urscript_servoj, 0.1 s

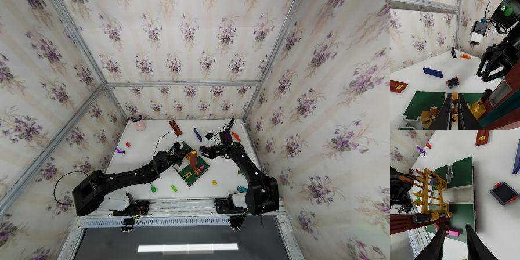R joints 10 77 57 -43 -40 -13, 278 -145 167, 24 70 -68, 61 -65 -46, 30. L joints -50 80 36 34 -2 -2, 279 -21 202, 66 -73 -19, -74 -67 3, 8. Camera -128 -71 883, 65 -1 -76, -2 -100 0
servoj([0.1692, 1.3512, 0.9984, -0.7574, -0.6932, -0.2286]) # right
rq_move(164) # right
servoj([-0.8775, 1.3949, 0.6219, 0.5856, -0.0353, -0.0404]) # left
rq_move(232) # left

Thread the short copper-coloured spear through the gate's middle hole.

rq_move(163) # right
servoj([-0.8696, 1.4285, 0.5761, 0.7270, -0.0203, -0.0305]) # left
rq_move(255) # left
